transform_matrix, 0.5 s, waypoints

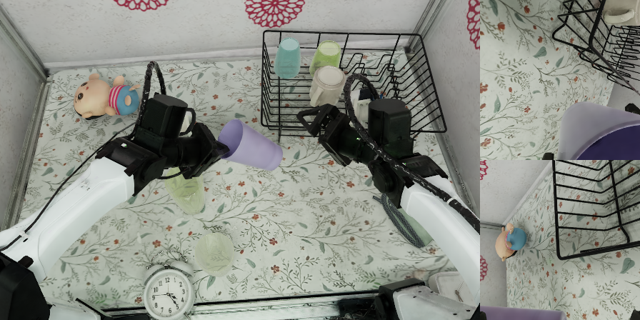R 358 -175 203, 69 53 -49, -13 -58 -81, 93. L 331 24 183, 35 -66 -67, 27 -61 75, 6. Camera -40 -3 835, 47 -1 -88, -7 -100 -2
right matrix: 0.713 -0.127 0.690 0.358 -0.619 -0.577 0.533 -0.175 0.330 -0.807 -0.490 0.203; gripper: 0.093
left matrix: 0.899 0.269 0.346 0.331 0.437 -0.610 -0.661 0.024 0.034 0.745 -0.666 0.183; gripper: 0.006

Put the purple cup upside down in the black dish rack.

right matrix: 0.701 -0.061 0.711 0.304 -0.686 -0.333 0.647 -0.142 0.197 -0.941 -0.275 0.236
left matrix: 0.882 0.297 0.367 0.314 0.451 -0.304 -0.839 0.027 -0.137 0.905 -0.402 0.210; gripper: 0.000
